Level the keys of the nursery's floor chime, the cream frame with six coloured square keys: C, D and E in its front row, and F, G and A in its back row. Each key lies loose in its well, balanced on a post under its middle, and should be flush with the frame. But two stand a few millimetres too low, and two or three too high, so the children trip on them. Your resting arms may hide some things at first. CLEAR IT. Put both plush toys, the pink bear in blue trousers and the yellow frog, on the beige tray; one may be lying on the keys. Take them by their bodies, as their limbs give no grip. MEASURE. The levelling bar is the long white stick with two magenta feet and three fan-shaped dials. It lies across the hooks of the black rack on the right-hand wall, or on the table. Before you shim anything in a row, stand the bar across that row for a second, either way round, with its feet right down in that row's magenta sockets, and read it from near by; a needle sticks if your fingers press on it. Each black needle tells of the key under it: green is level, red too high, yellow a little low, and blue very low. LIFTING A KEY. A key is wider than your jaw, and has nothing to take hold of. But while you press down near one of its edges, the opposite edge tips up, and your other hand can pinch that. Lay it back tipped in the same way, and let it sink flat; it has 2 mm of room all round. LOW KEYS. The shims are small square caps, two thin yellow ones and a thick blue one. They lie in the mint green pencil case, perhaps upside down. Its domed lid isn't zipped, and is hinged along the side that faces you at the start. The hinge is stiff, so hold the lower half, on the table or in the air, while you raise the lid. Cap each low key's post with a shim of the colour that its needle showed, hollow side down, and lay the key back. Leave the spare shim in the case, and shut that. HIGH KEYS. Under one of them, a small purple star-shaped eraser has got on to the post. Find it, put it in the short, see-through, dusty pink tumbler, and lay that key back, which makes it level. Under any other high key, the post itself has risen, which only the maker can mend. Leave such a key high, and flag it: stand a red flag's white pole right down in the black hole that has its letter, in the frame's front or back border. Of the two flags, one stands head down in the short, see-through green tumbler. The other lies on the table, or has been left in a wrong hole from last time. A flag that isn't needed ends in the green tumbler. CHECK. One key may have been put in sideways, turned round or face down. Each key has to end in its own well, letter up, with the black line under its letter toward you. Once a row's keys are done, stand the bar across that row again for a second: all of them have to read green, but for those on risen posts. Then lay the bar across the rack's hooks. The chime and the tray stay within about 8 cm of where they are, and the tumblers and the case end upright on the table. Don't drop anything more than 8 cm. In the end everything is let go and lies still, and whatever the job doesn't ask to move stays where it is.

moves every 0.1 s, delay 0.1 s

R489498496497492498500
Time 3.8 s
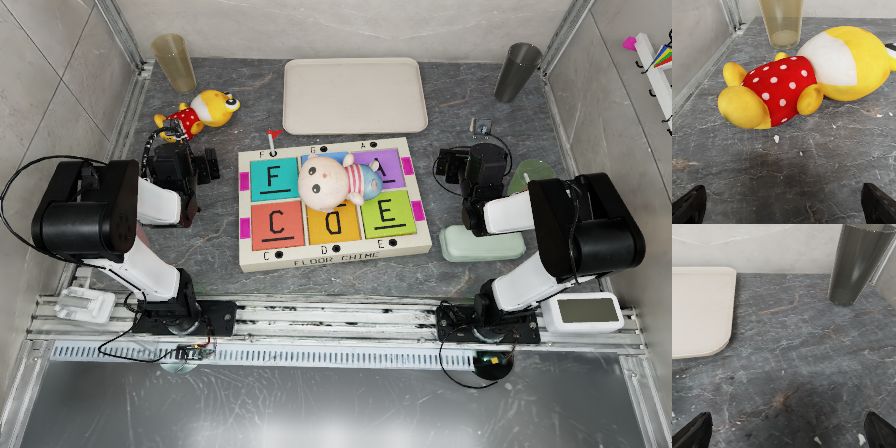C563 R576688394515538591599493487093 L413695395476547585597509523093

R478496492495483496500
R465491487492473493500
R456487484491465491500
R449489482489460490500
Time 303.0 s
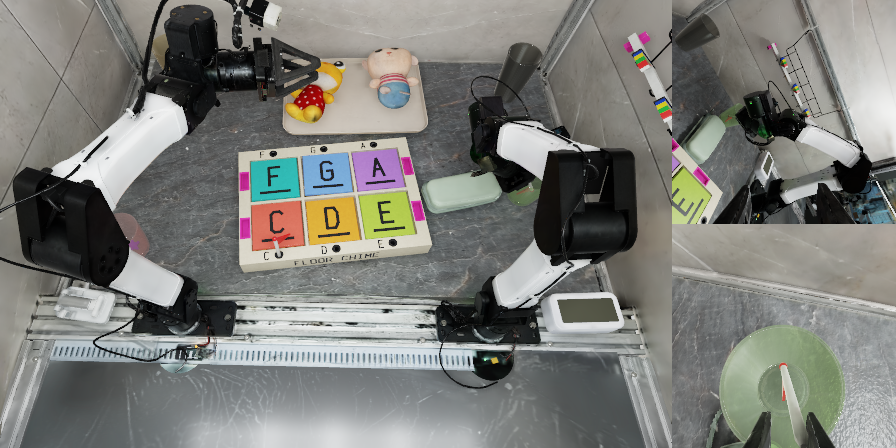C563 R607687374571568516522501402022 L493620382599509514514411458038

hold
hold
hold
hold
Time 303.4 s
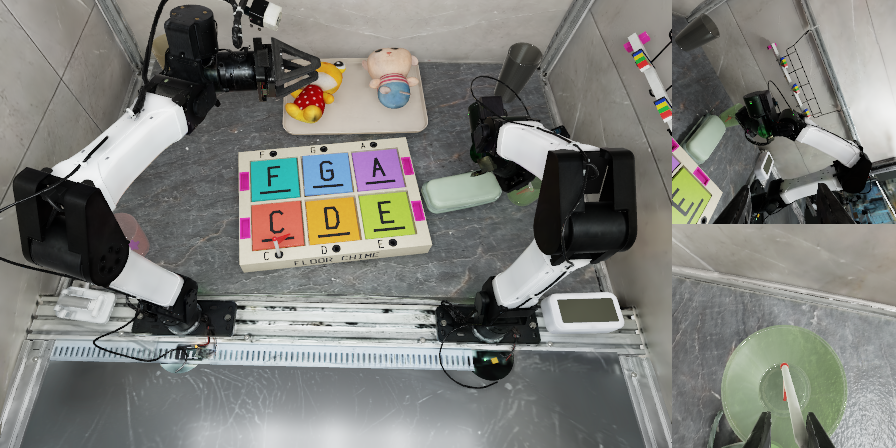C563 R607687374571568516522501402022 L493620382599509514514411458038

R500499500500500500478 L510504504491502499500
R500499500501500500478 L519507509482505498500
R500499500501500500493 L531510515471508497500
R500499500500500500495 L539506516466511496500
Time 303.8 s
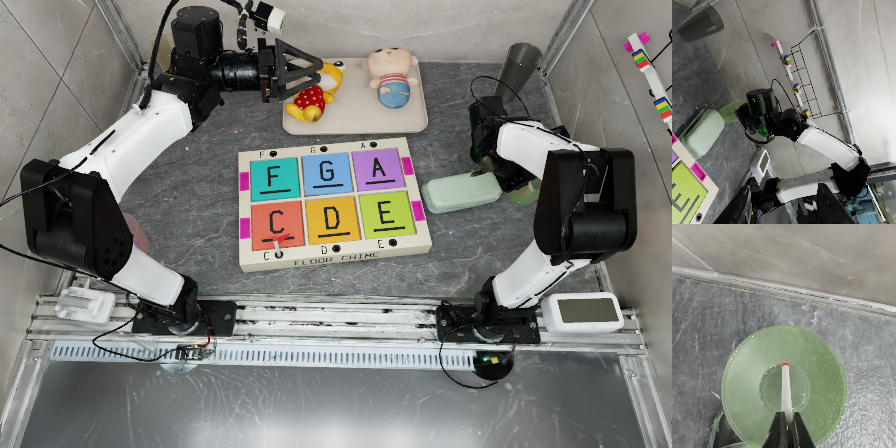C563 R607687375571568516522501402006 L496625386599511510514405471038

R495489498500500500495 L543502514463512495500
R491479496500500500495 L543501513461513494500
R489463496 L543497507471510495500
R490449497 L542493501481507496500
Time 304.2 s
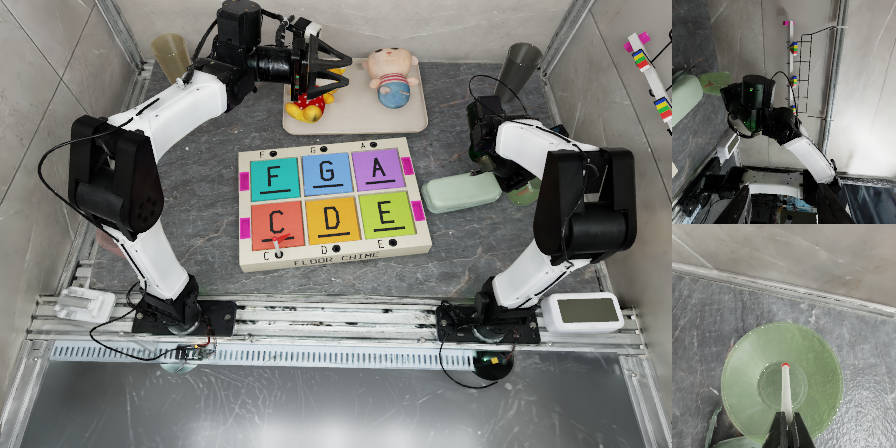C563 R605685374571569515523498403006 L509631392599510495511401509038

R495438496503501501495 L530486496491504497500
R499434493 L517481496498502497500
R490439491504497500495 L507483501501500497500
R480444490507492499495 L504487502502499497500
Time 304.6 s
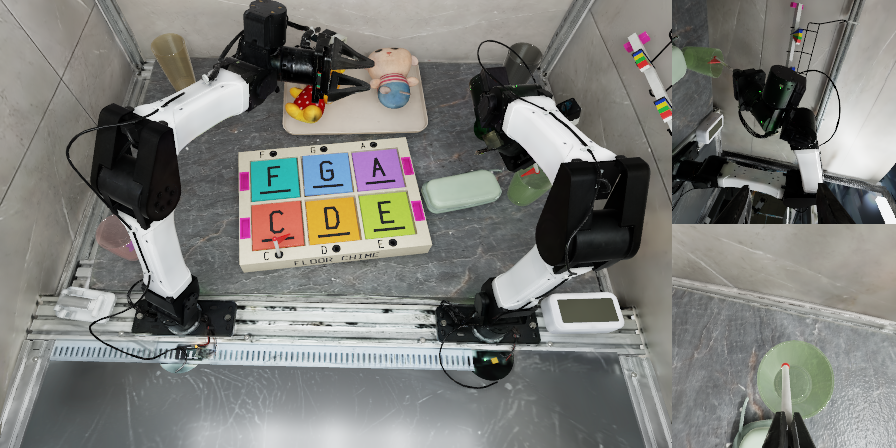C563 R603666377571568520524503403006 L516630390599509490510402518038

R460454491514483497495 L504489502502499498500
R447458495520476497495 L504490502503499498500
R441462498525472497495 L504492502
R441465502527472497495 L503494501
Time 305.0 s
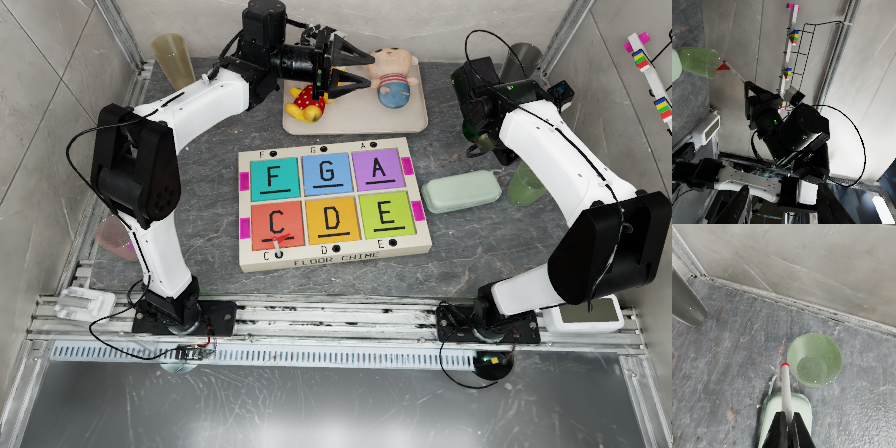C563 R586654375564561547548516414006 L516628390599507491509402517038

R440464506529472497495 L503497500
R438462509530472497495 L502500499
R437459509531471498495
R437455510532471499495
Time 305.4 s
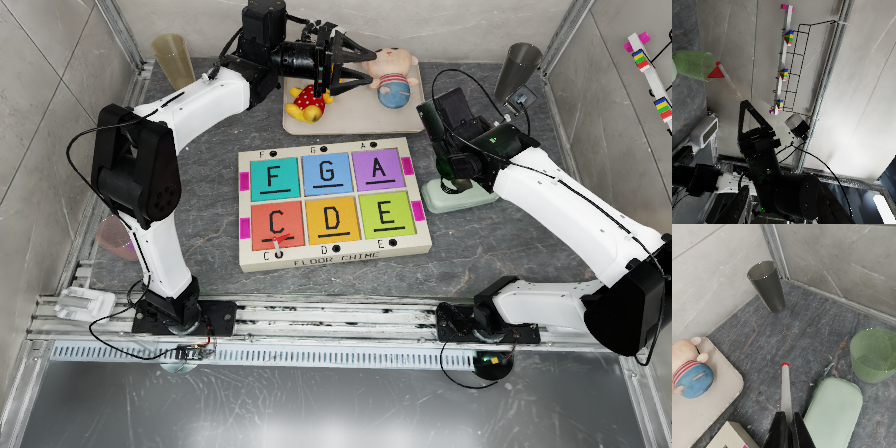C563 R566648376545543579575531441006 L517627390599507491508401515038

R435451509533471500495
R432447509534470501495
R430444507534468502495
R430441505534466503495
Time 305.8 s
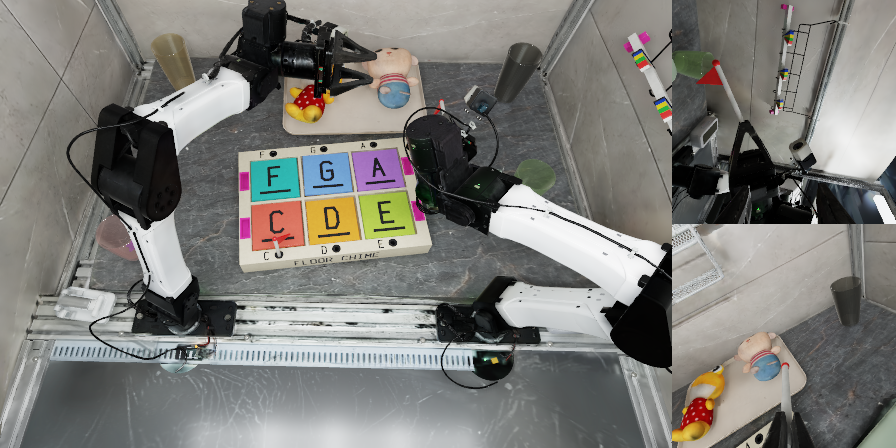C563 R546641378519519596590536475006 L517627390599507491508402515038

R436443503531468503495
R441448500528470503495
R459458497521478504495
R474466495516485504495
